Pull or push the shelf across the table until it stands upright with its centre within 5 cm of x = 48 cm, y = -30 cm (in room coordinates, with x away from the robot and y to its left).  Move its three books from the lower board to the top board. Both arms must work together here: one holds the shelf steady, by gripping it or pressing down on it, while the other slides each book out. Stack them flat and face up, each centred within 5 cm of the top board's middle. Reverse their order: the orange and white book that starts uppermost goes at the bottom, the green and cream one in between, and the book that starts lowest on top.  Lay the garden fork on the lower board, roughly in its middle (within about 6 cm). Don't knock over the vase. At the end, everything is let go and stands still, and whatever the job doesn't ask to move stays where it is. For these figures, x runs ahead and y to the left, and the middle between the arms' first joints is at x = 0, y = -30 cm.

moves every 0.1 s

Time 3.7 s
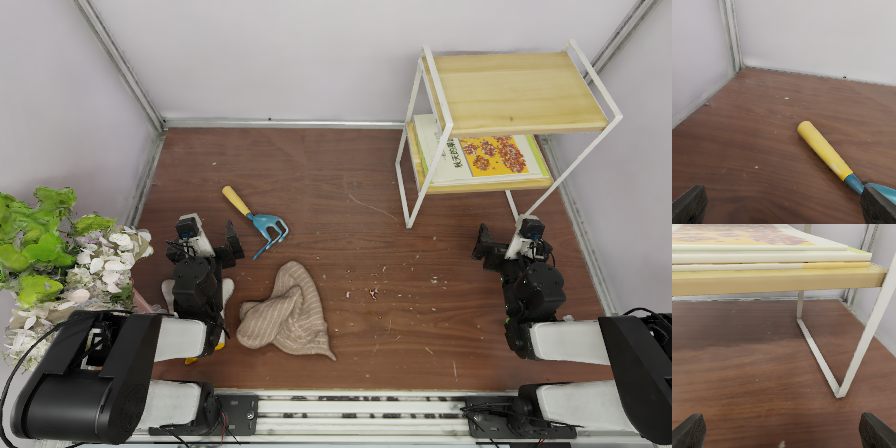C562 R596666338514520597599494486094 L430667341477522595597499524094

R502500501500499500467 L506499500500501500467
R505500501500498500467 L511499499500502500467
R508499502500497500482 L525497498500505500481
R510499503500495501500 L535495497501506500500
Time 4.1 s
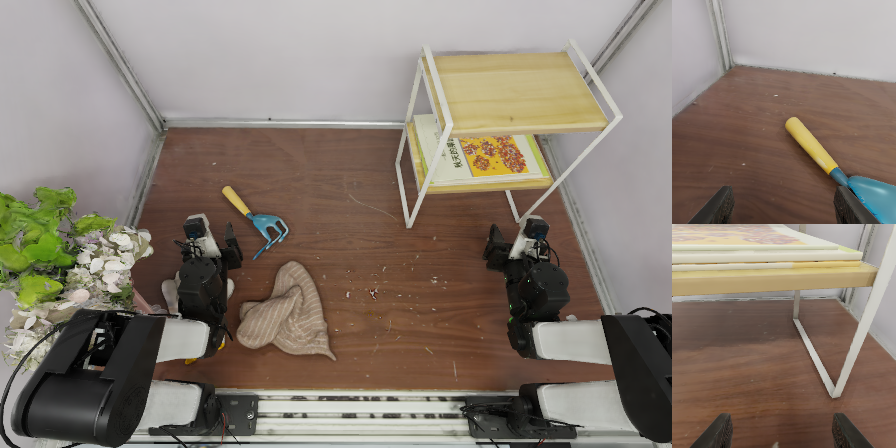C562 R598666338514520597599495486061 L436667341482523596598499519061

R506499503500495500500 L530494496501504500500
R505498504501493500500 L529493496502503500500
R504498505501492500500 L530492496502502500500
R508497506501492500500 L535491496502503499500
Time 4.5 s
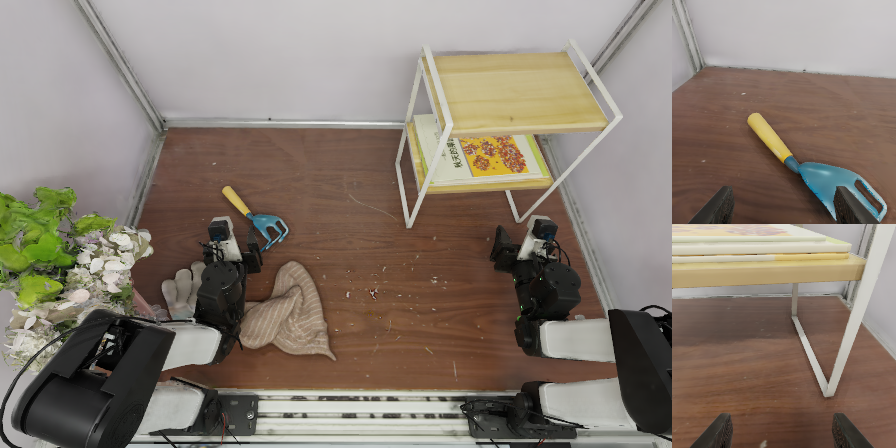C562 R602668338511521597599496490061 L449667339491523597600500509061

R504494507502493500500 L526490498502502499500
R503492508503492500500 L525487500503501499500
R505493508502491500500 L529485502504502499500
R509494508502491500500 L539484501504504498500
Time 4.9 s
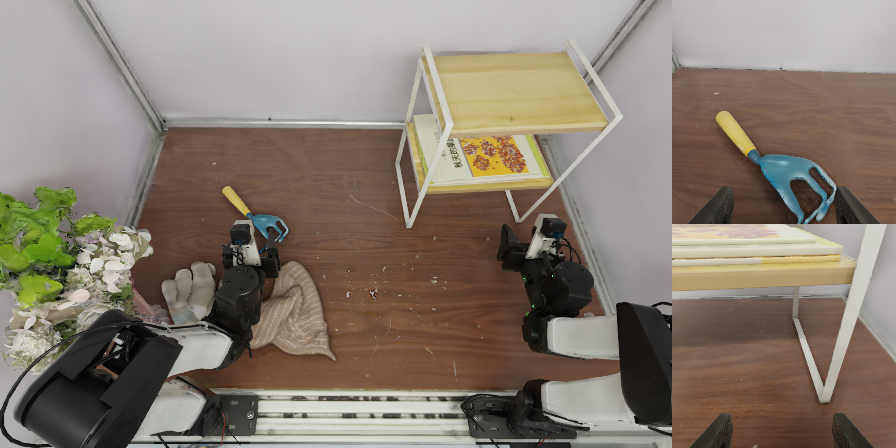C562 R605667339506521598600497495061 L460666337498522598600500502061

R506494507502492500500 L529487502503502498500
R503496507502491500500 L527490502502501499500
R504497507502491500500 L530492502501502500500
R509495507502491500500 L538492501501504500500
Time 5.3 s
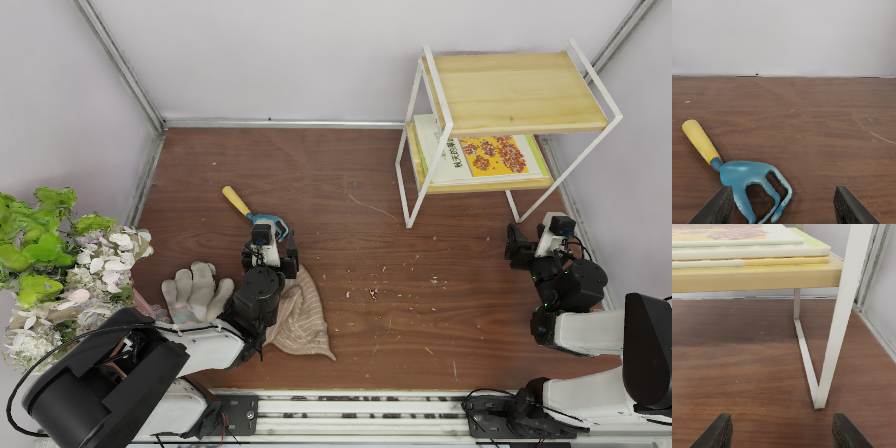C562 R608667340500521598600499500061 L472664336505520598600500495061

R506492507503492499500 L530493501501503499500
R505491506503492499500 L529493501501502499500
R505495506502491499500 L531494501501502500500
R510497506501491500500 L540492501502504500500
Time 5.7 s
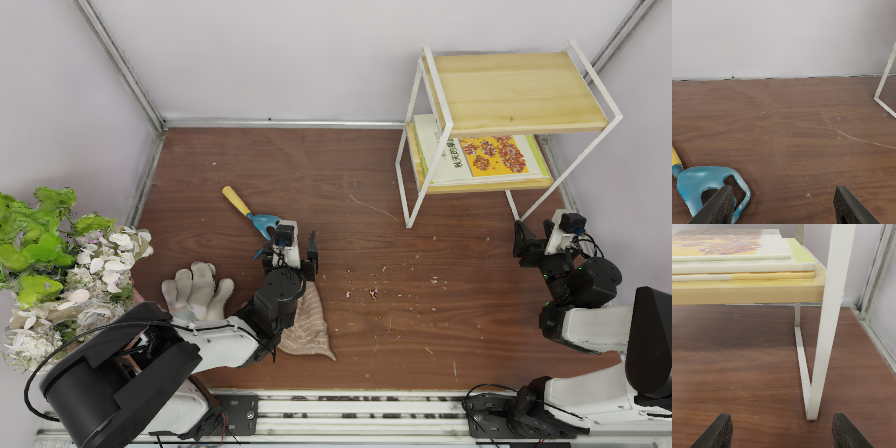C562 R612666342495518598600499505061 L483662335511520597599500488061

R507498506501492500500 L531492501502503499500
R505498505501492500500 L530493501501503499500
R505498505500491500500 L533492501501503500500
R510498505500491500500 L542491501501505500500
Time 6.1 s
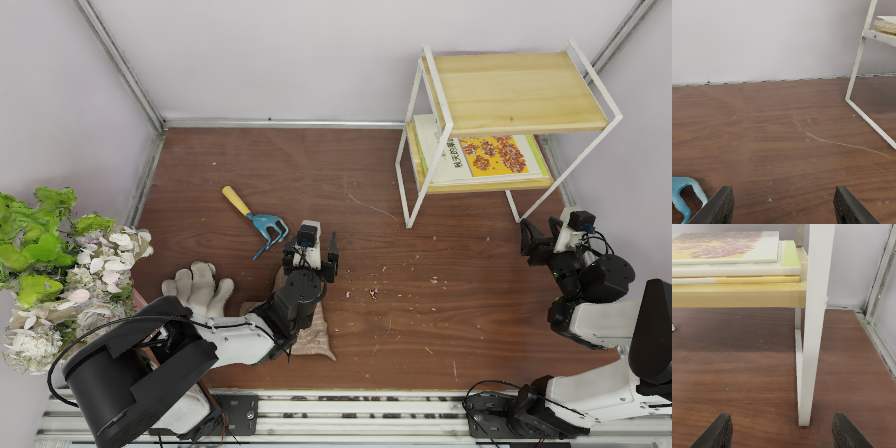C562 R614665343490518598599500510061 L493661334517519597599500483061

R507498505500493500500 L533493500501504500500
R504501504500492500500 L531495500501504500500
R502502504500492501500 L533496500501504500500
R506501505500492501500 L543493500501506500500
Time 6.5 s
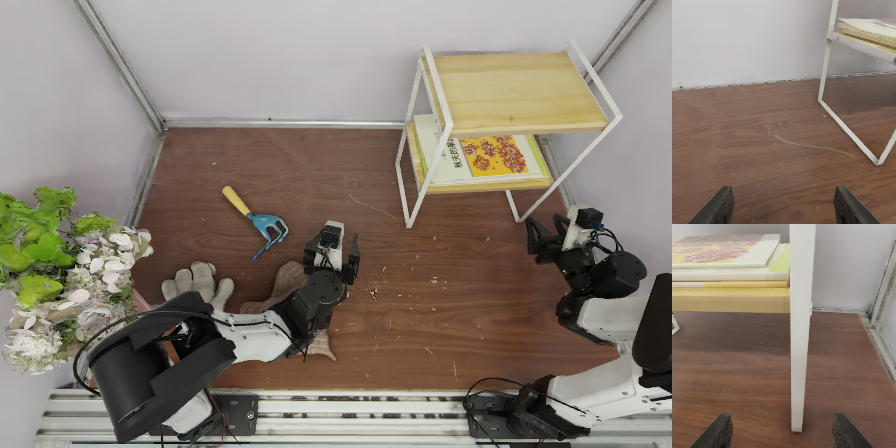C562 R617665344484517597599500516061 L506660333525518595597500475061

R505499505500493500500 L534492500501504500500
R503499505500494500500 L533493501501504500500
R502501506500495500500 L536495501501505501500
R503502507499496501500 L544496500501507501500
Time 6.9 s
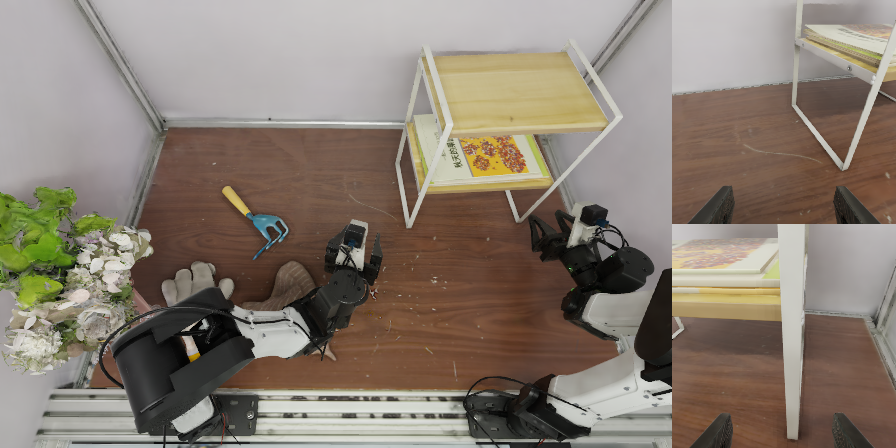C562 R618664346480516597598500521061 L516659333530517594595499469061

R504502506499497500500 L535496500501506501500
R503501508 L535497504501507502500
R503502511 L538499509501508502500
R502503511 L538500509501509502500
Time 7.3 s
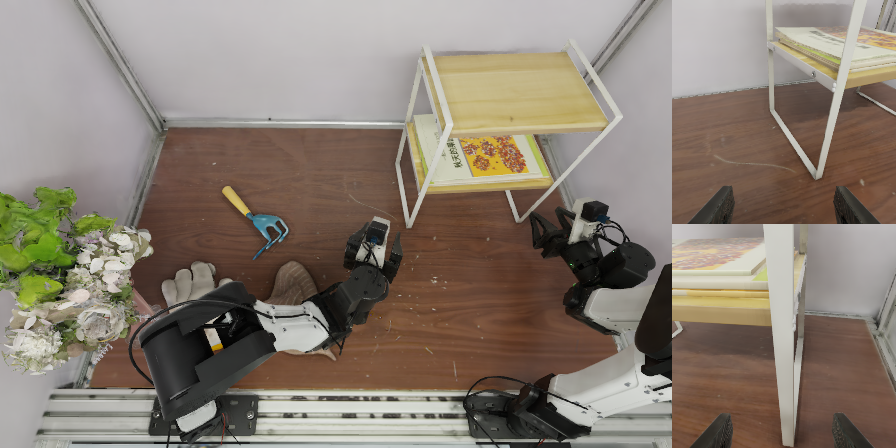C562 R620665348478516596598500522061 L528658334536516592593498463061

R500503514 L539503514501507502500
R498503516 L538506518501505502500
R498503515 L530505516501503502500
R498504515 L526508521500502502500
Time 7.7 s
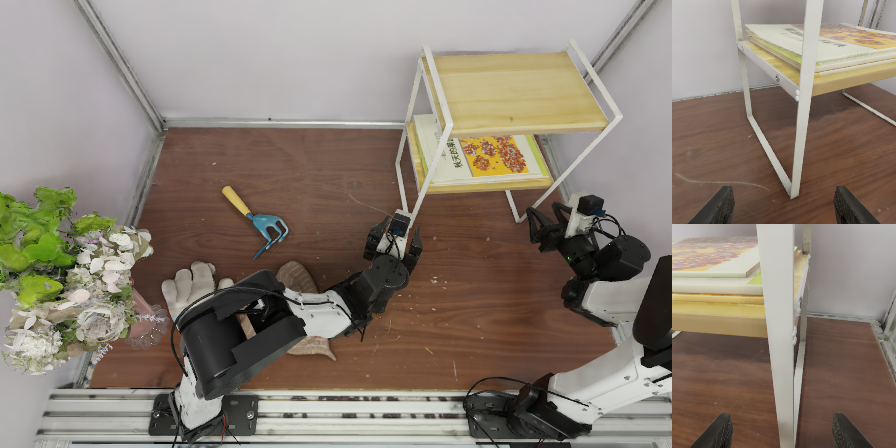C562 R619665352477516596597500524061 L539660339540516590591499459061

R499503515 L522508525
R499503514 L520506524
R499502512 L514509525
R501502510 L511509523
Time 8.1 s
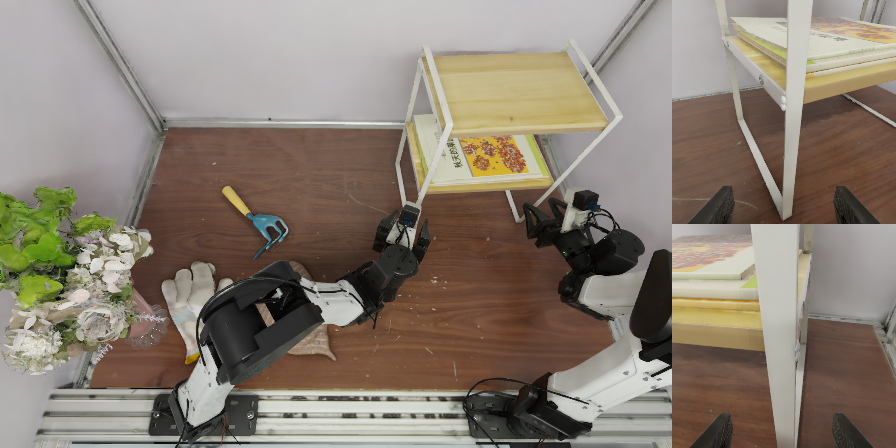C562 R618666355477516596597500524061 L544663345541517590591499459061

R501502509 L512507523
R500502509 L511506520
R500502508 L508504516
R500503507 L508503514
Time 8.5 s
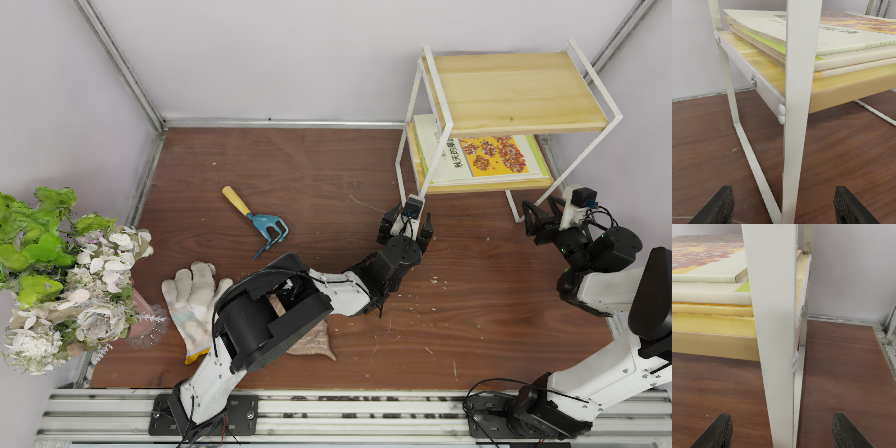C562 R618666356477516596597499524061 L547665350541517590591499459061

R500503506 L507503513
R500502506 L507503513
R500502506 L506504512
R500501506 L506504512
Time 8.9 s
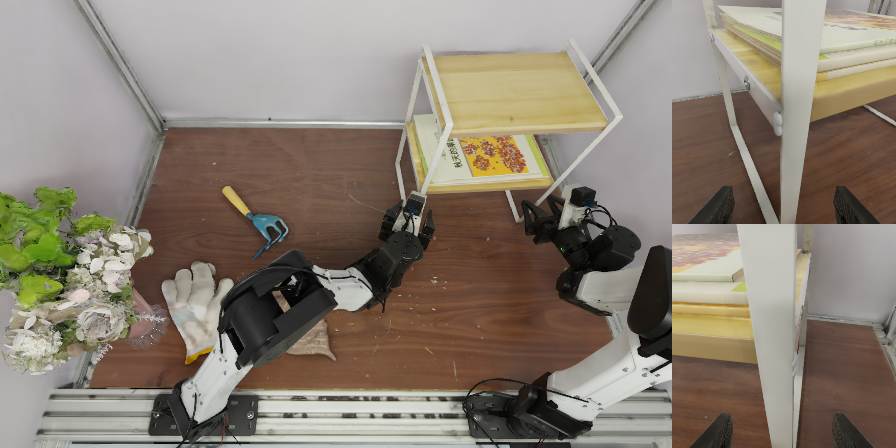C562 R618666357477516596597499523061 L548666352541517590591499459061

R500502506 L505503511
R500502505 L504502509
R500501505 L503500507
R500501504 L502500506
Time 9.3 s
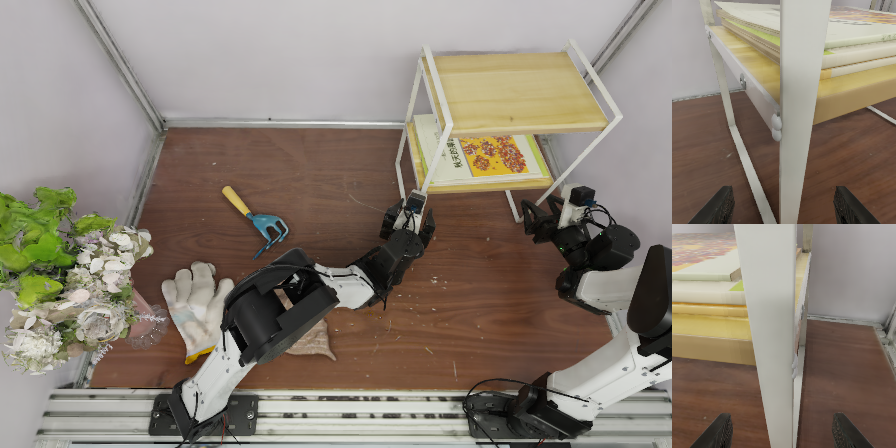C562 R618666357477516596597499523061 L549667354541517590591499459061

R500501504 L502500506
R500501504 L502500506
R500501504 L502500506
R500501504 L502499505
R500501504 L502500504
R500502502 L501500502
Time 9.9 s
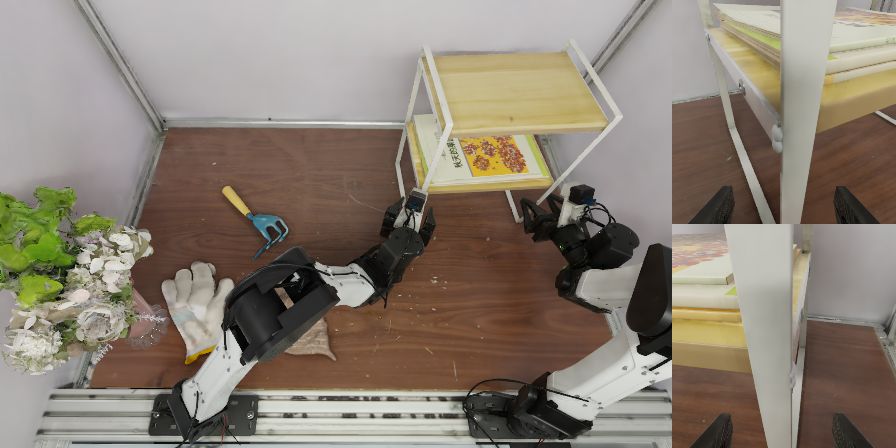C562 R618666358477516596597500523061 L549667355541517590591499458061

hold
hold
hold
hold
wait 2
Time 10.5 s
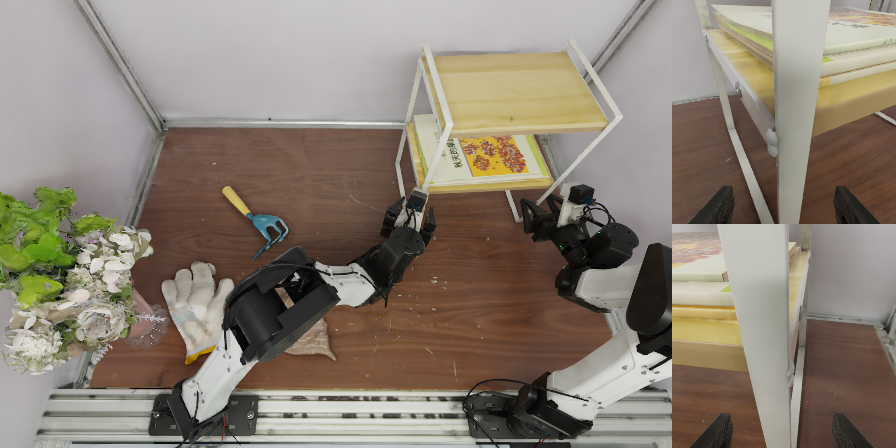C562 R618667358477517596597500523061 L549667355541517590591500458061

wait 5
R501500501500500501495 L500500501500500500495
R501500501500500500495 L500500501500500500495
R501499501500500500490 L500500501500500500490
R500499500500500500490 L500500500500500500490
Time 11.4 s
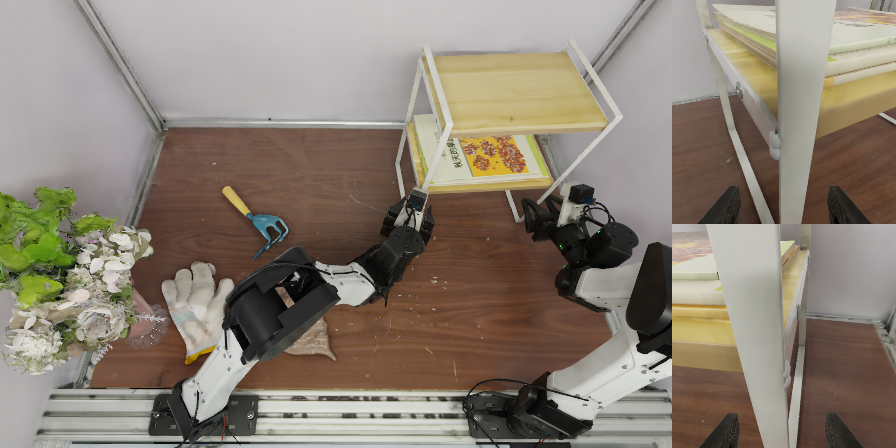C562 R618667359477517596597501523053 L549667355541517590591500458054

R500499500501500500490 L500501500500500500490
R500499500501500500490 L500501500500500500490
R500498500501500500490 L500501500500500500490
R500497500501500499490 L500500500500500500490
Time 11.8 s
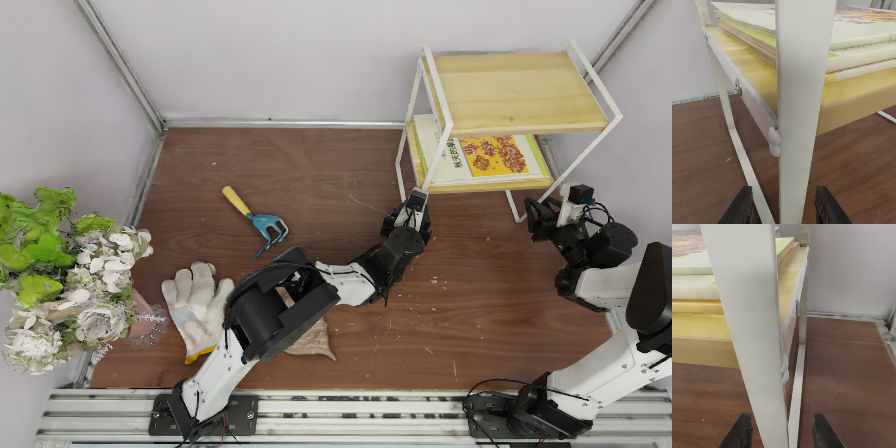C562 R618667359477518596597502523036 L549667355541517590591500458036

R500497500501500499490 L500499500500500500490
R500497500501500499490 L500499500500500500490
R500497500501500499490 L500499500500500500490
R500497500501500499490 L500499500500500500490
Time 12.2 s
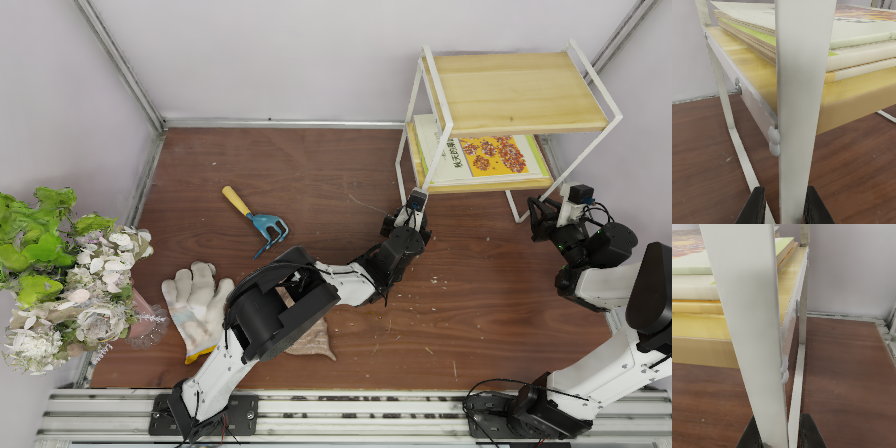C562 R618667359477518596597502523021 L549667355541517589591500458022

R500497500501500499490 L500499500501500500490
R500497500501500499491 L500499500501500500491
R501497500501500499493 L500499500501500500493
R502497500501500500494 L498499501501499500494
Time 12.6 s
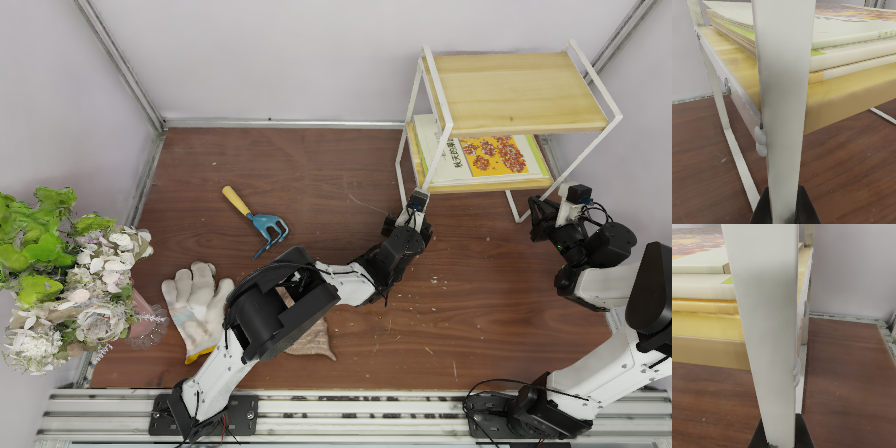C562 R618667359477518596597500524012 L550667355543517589590500456012

R502497500501501501495 L497499501501498500495
R502497500501501502495 L497499501501498500495
R502497500501501502505 L497499501501498501495
R502497500 L497499501501499501505
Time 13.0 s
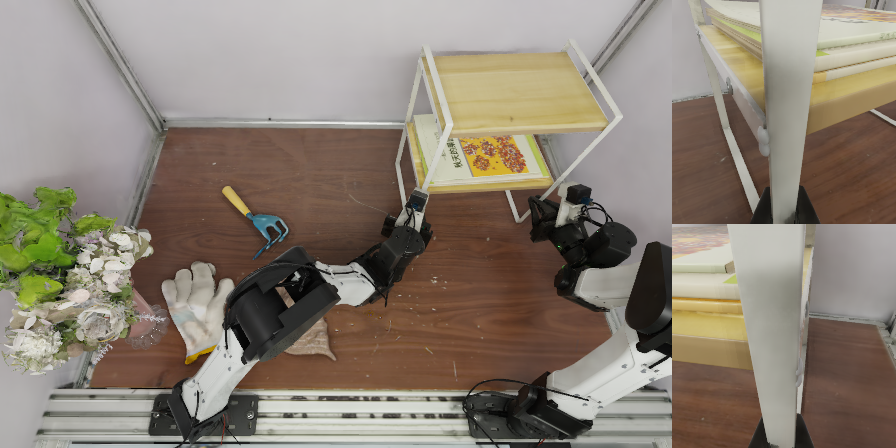C562 R618667359477518596597499524012 L550667355543517589590499456011

R502497500 L497499501
R502497500 L497499501
R502497500 L497499501
R502497500 L498499501
R501497500 L497499501
R501497500 L497499501
R500497500 L498499501
R501497500 L498499501
R500497500 L498499501
R501497500 L497499501
R500497500 L498499501
R498495500 L495496500
R494492500 L492494500
R488492500501500502500 L485494499501498501500
R482492499 L478494498
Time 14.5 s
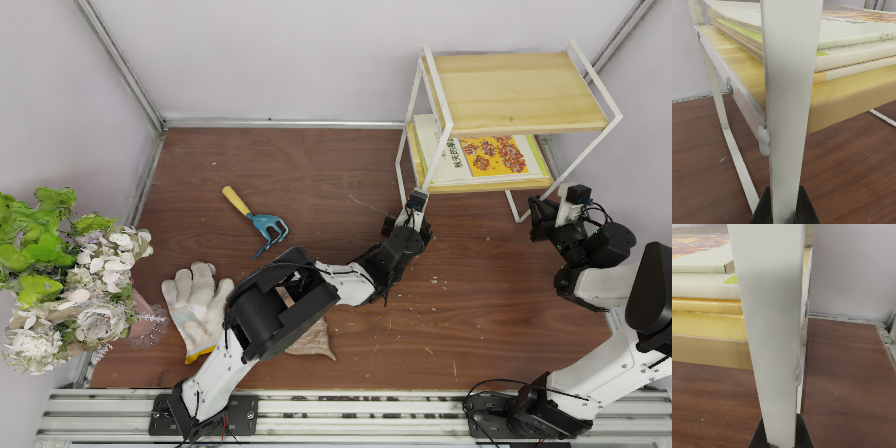C562 R617667359477517596597499523012 L550667355544517588590499456011

R473493499500499502500 L468495496501496501500
R465493499500497502500 L460495495500495502500
R462493499500497502500 L457495494500494502500
R461493498500497502500 L456494495500494501500
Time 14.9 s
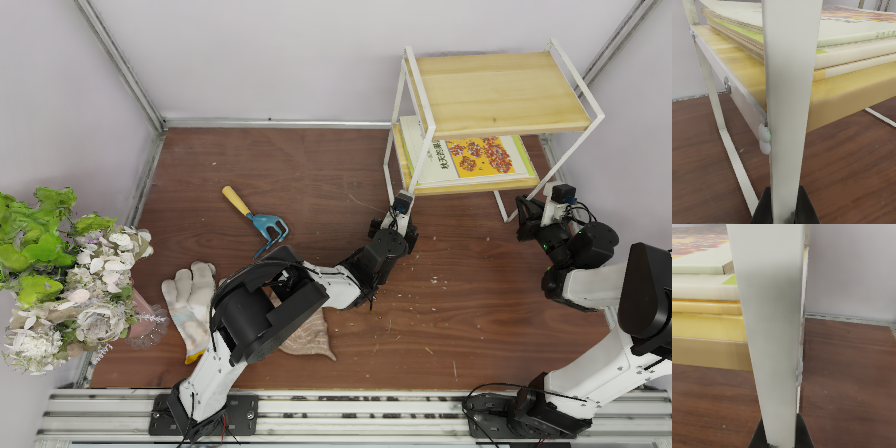C562 R609667359477518596597499523012 L541667353544517588590499456011

R461493498500497501500 L456494495501494501500
R461493497500496502500 L456494495501494501500
R461493497500496502500 L455493495501493501500
R461493497501496501500 L456493495501493501500
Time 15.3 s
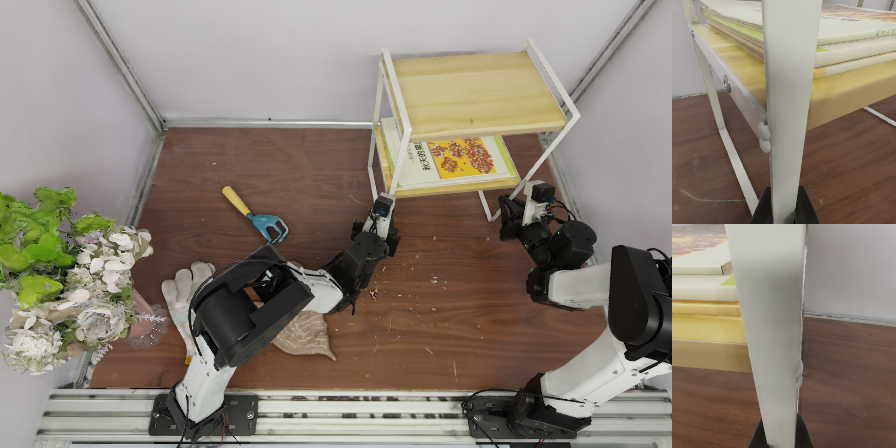C562 R600667359478518596597499523012 L533668352542517589590499457011

R500500500500500500500 L500500500500500500500
R500500500500500500500 L500500500500500500500
R504499500 L506498502
L504498501
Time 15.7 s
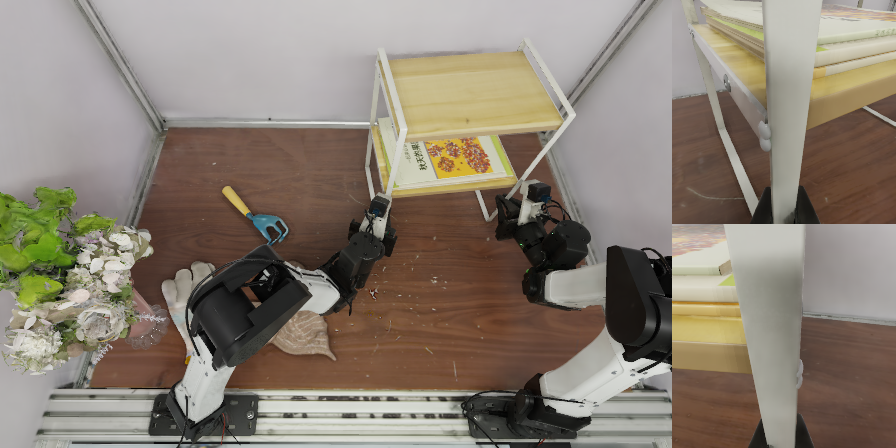C562 R599667360478518596597499522012 L531668352542517589591499458011

L504498500
L504498500
R498497499 L501496500
R495494499 L498493499
R487495499 L491493498
R481495499500498500500 L484494497500499500500
R472495498 L473494495
R463495497500497500500 L464494493500497500500
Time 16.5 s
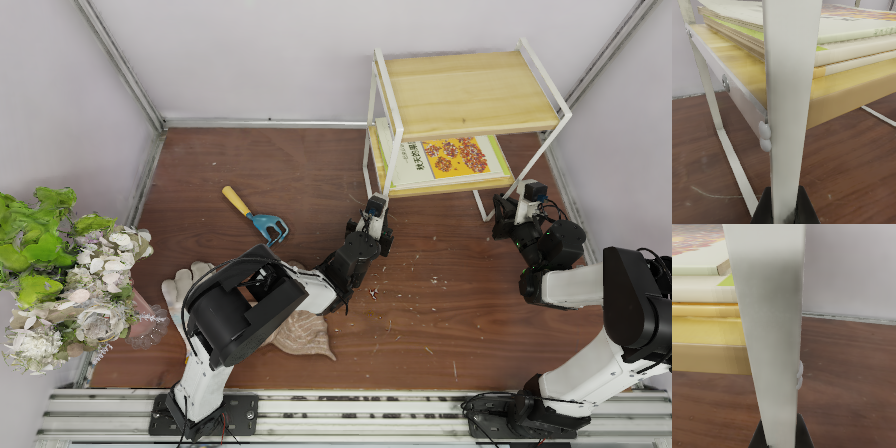C562 R596667360479518596598499521012 L528668352543517589590499456011

R457495496500496500500 L458494491500496500500
R457495496500496500500 L458494492500495500500
R458495495501496500500 L458493492501495499500
R458495495501495500500 L458493493501495499500
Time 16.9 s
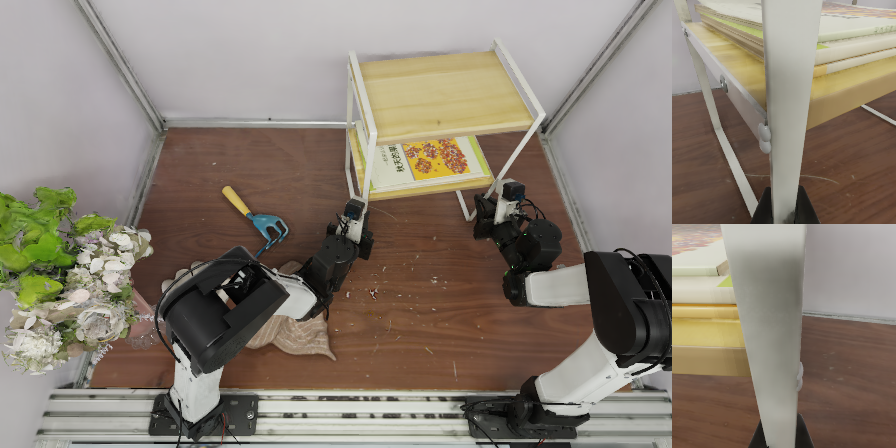C562 R585667360478519596597499522012 L518668350542518589591499458011

R458495495501495500500 L458493493501495499500
R457495495501495500500 L458493493501495499500
R456495494501495500500 L457493493501495499500
R456495495501495500500 L456492493501494499500
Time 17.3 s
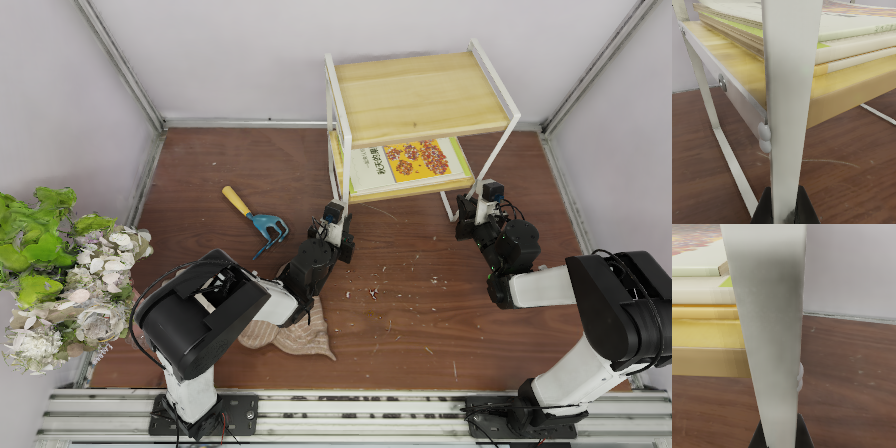C562 R575667360477519596597499523012 L507668348541519589591499459011

R467495496501495500500 L467491495502495499500
R469495496501495499500 L469492496502495499500
R470495497501494499500 L471491497502495499500
R468495498501494499500 L468492496502494499500
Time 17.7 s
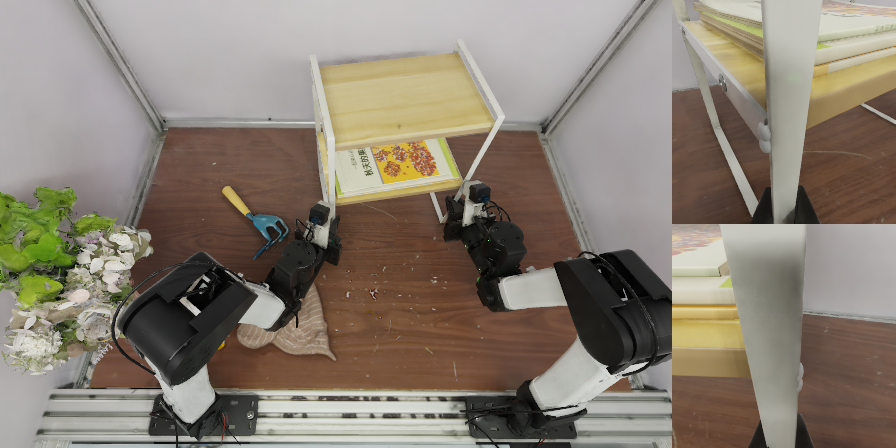C562 R568667359477519595597499523012 L501668347540519589591499459011

R472495498501494499500 L473492496502494499500
R475496499501494499500 L475492497502494498500
R477497499502494499500 L477493497502494498500
R476497499502494499500 L476493497502494498500
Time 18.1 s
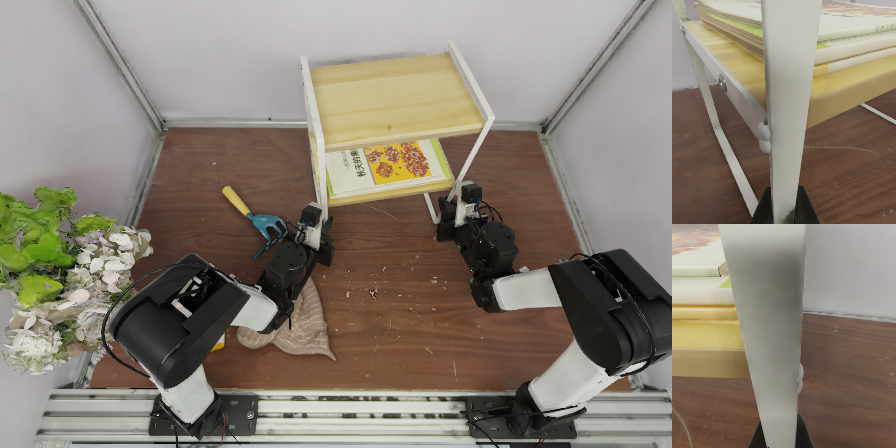C562 R565667358477520595597499524012 L498668346540519590591499459011

R475498499502494499500 L476494497502494499500
R477498500501494499500 L477494498502494499500
R477499500501494499500 L477495498502494499500
R477500499501493499500 L477496497501494499500
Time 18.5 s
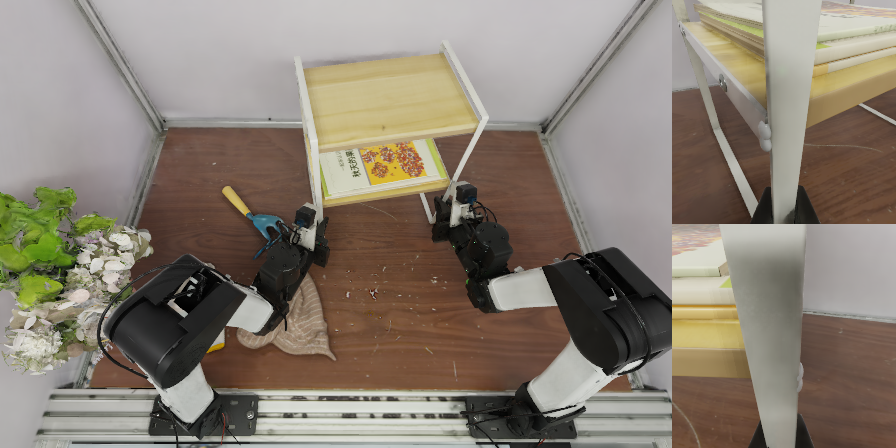C562 R562667358477519595597499524012 L495668346540518590591499460011

R478500499501493499500 L478496497501494499500
R480500499501494499500 L481496498501494499500
R483500499501494499500 L483496498501494499500
R484500499501494499500 L484496498501494499500
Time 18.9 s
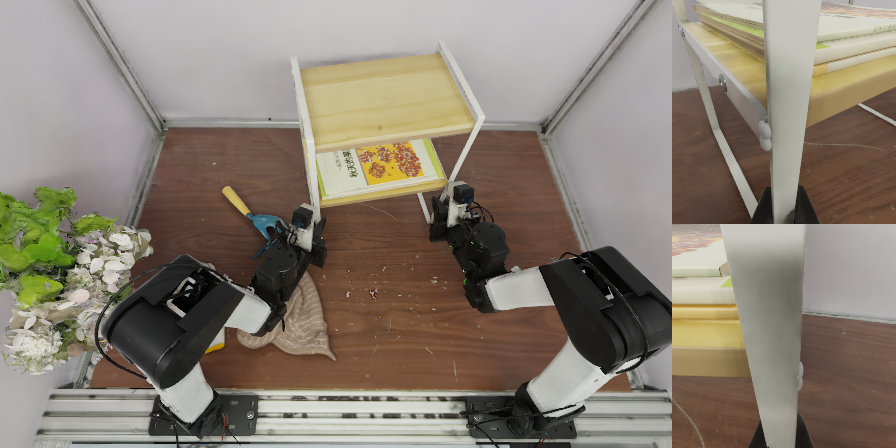C562 R561667359476519595597499524012 L494668346540518590591499460011

R484500499501494499500 L484496498501494499500
R484500499501494499500 L484496498501494499500
R484500499501494499500 L484496498501494499500
R484500499501494499500 L484496498501494499500
R485500499501494499500 L485496499501494499500
R488500499500495499500 L488496501501495499500
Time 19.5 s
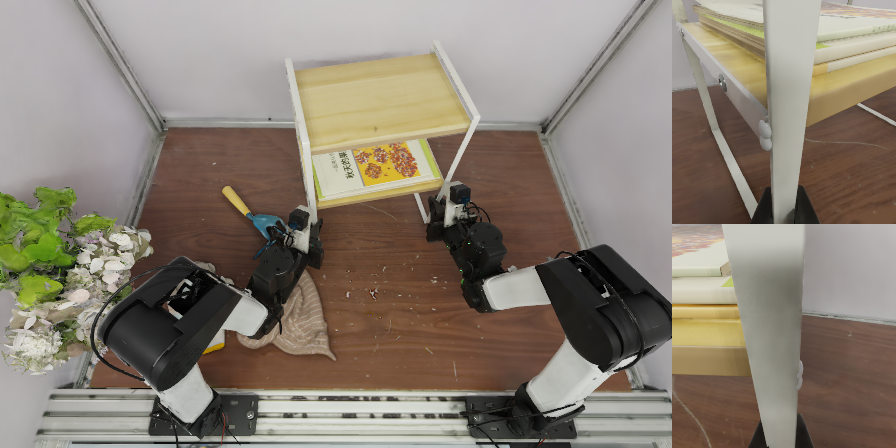C562 R559667359475518595597499526012 L492668345539518590592499460011

R492500499500496499500 L491496502501495499500
R492500499500496499500 L492496502501495499500
R492500499500496499500 L492496502501495499500
R493500499500496499540 L495499502500497500500
R495499499500496499540 L498501502500500500500
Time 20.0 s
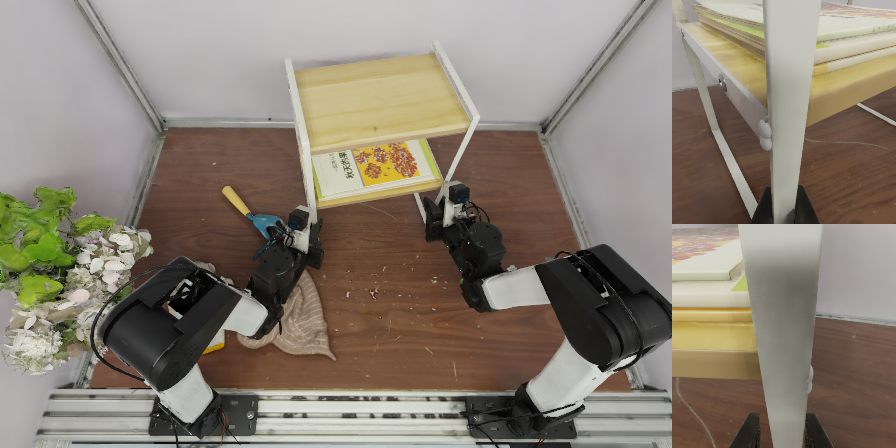C562 R557667359472517595596500528039 L492668345539518590592499461011

R497500498500497498540 L498501502
R503503497499499497540 L498501502
R507499488499501500533 L498501502
R511496478498502503514 L498501502
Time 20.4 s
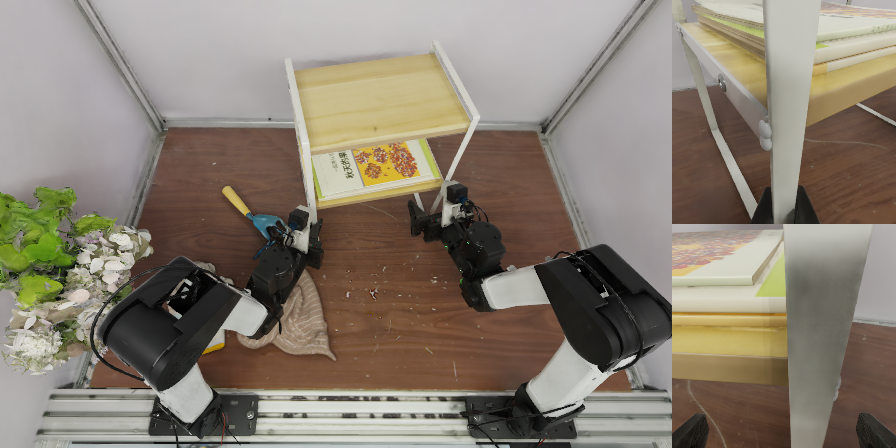C562 R556667358470518594595502530091 L492668345540518590592499460011

R512490465497503506500 L498501502
R510480458498503509500 L498501502
R507481466499503507500 L498501502
R504490476496506510500 L498501502
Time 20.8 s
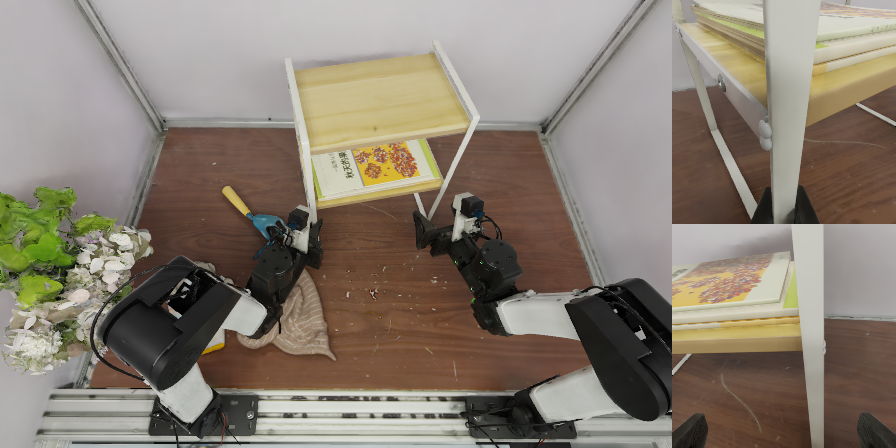C562 R556660347467513593594512532092 L492668345540518590591499460011

R503501484492509514500 L498501502
R500506487490511518500 L498501502
R500503488490513520500 L498501501
R498500490491514522500 L498501501
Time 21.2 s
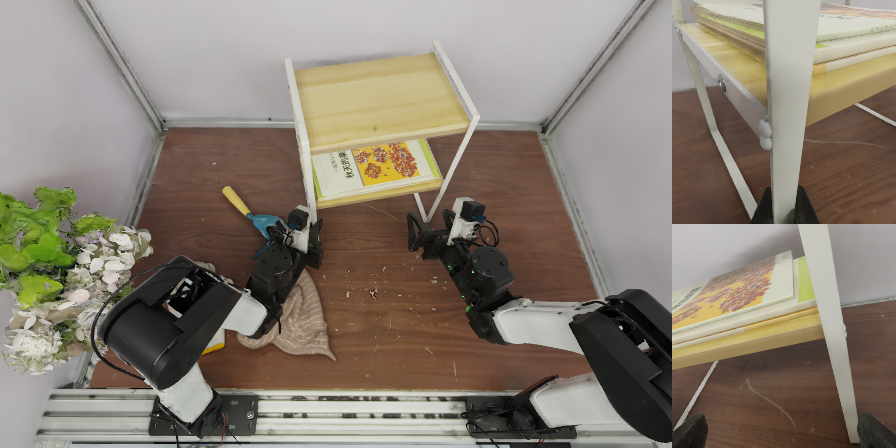C562 R552659344468514594592529527092 L492668345540518590591499459011

R497497491491515523500 L498501501
R497495493491516524500 L498501501
R496492496492516524500 L498501501
R496489497493517524500 L498500501
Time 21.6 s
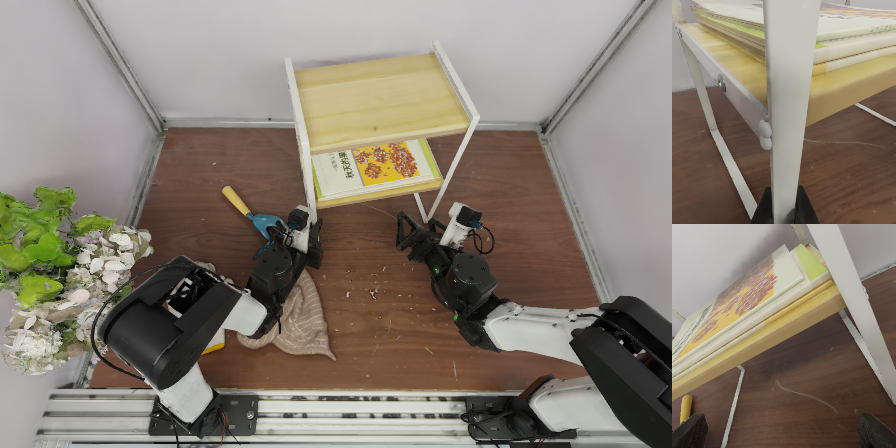C562 R544658340472514595581557515092 L492668345540518590591499459011

R496490497492517524500 L498501501
R496492496492516523500 L498501501
R497492495492517523500 L498501501
R497493495492517523500 L498501501
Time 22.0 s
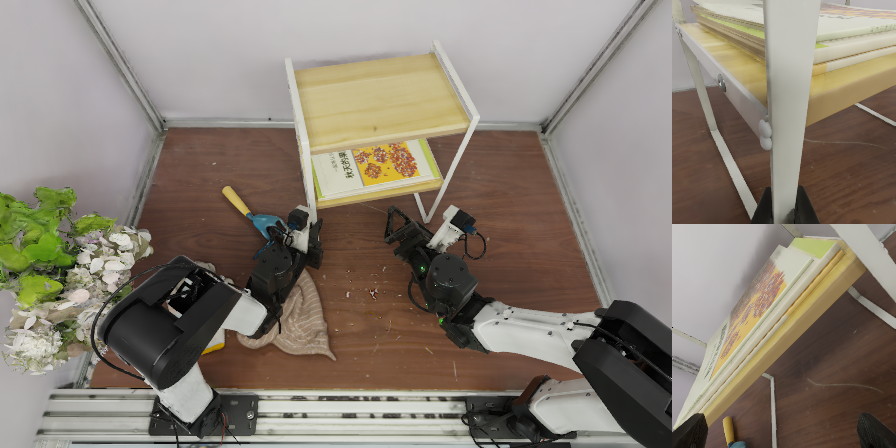C562 R536655339478514596564577503092 L492668345540518590591499459011

R497493495492516523500 L498501501
R497493495492516522500
R497495495491516522500 L498501501
R497496495491516521500 L498501501
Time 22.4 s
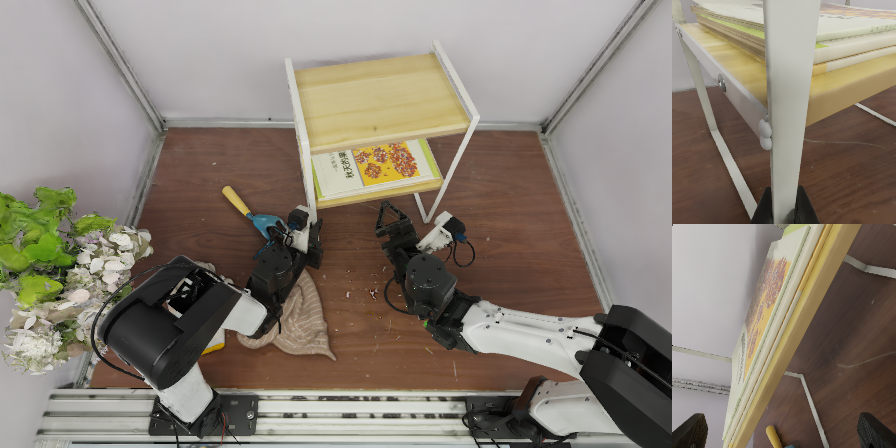C562 R529651337483515597540591493092 L492668345540518590591499459011

R498498496491516521500 L499501501
R502502498490516520500 L498501501
R504505500490515520500 L498501501
R501509511491513512500 L498501501
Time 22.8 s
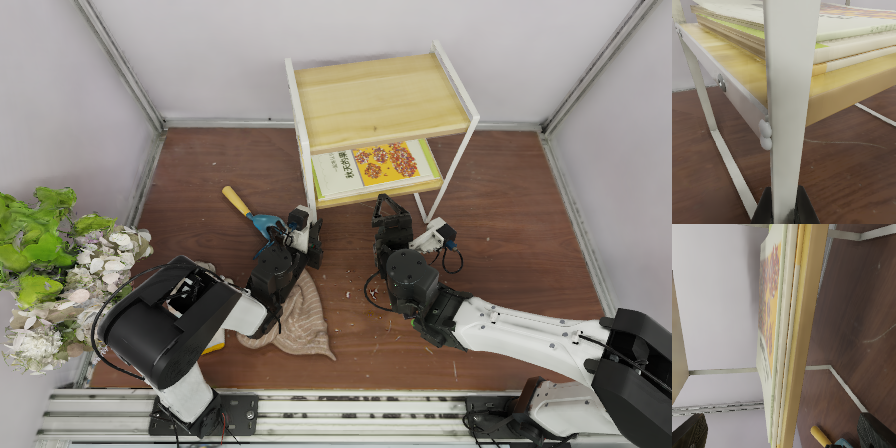C562 R524647337488517598512598484092 L492668345540518590591499459011

R496511520493510505500 L499501501
R497514532495508498500 L498501501
R501515537496506495500 L498500501
R507514534497505493500 L498500501
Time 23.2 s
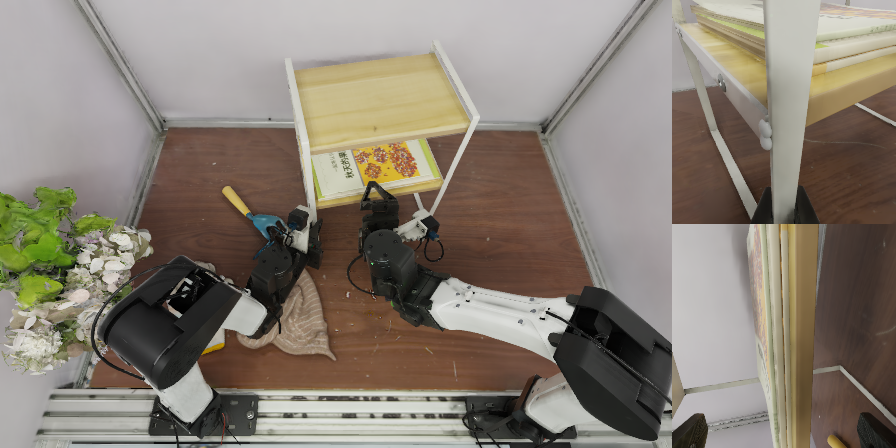C562 R519649345491520598503598481092 L492668345540518590591499459011

R508512531497503493500 L498501501
R505510526498502493500 L499501501
R505509524498501493500 L499501501
R506510521498501493500 L498501501
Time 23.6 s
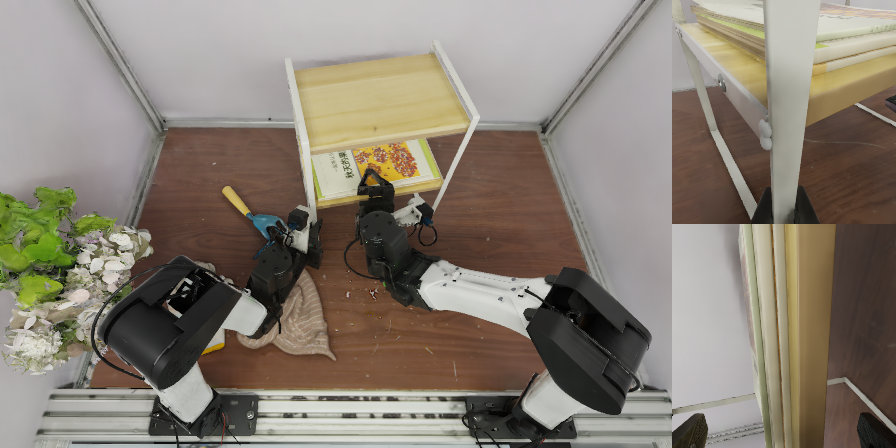C562 R518651353492521598503598480092 L492668345540518590591499459011

R507508515498501492500 L498501501
R507507513499501492500 L498501501
R507506511499502492500 L498501501
R508507512499502492500 L499501501
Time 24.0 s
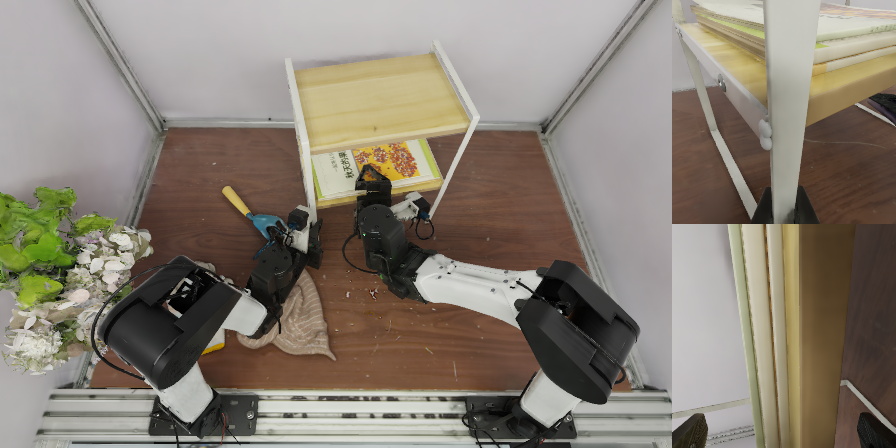C562 R517651356491521597503598479092 L492668345540518590591499459011

R509507513499502492500 L498501501
R510507513499502493500 L498501501
R510506513499502493500 L498501501
R509505510499502493500 L499501501
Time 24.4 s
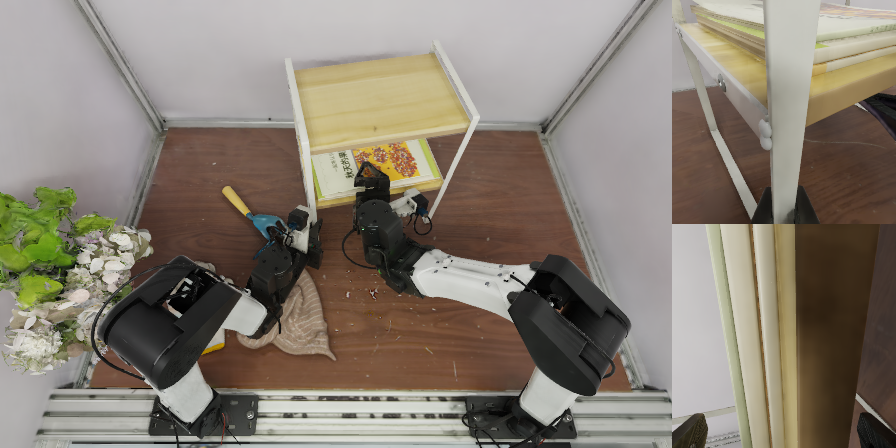C562 R517652359491521597503598479092 L492668345540518590591499459011

R509504507499502493500 L499500501
R510504505499502493500 L498501501
R511505504499503492500 L498501501
R511505504499503492500
R511505504499503492500
R511505504499503492500 L499501501
R511505504499503492500 L499501501
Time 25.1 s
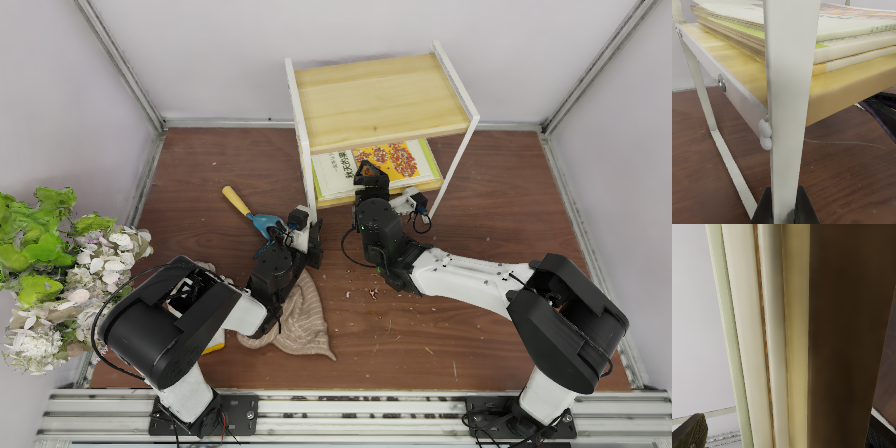C562 R516652360491521597503598479092 L492668345540518590591499459011

R511505504499503492500 L498501501
R511505504499503493500 L498501501
R509504503499503495500 L499501501
R506504501499502497500 L499501501
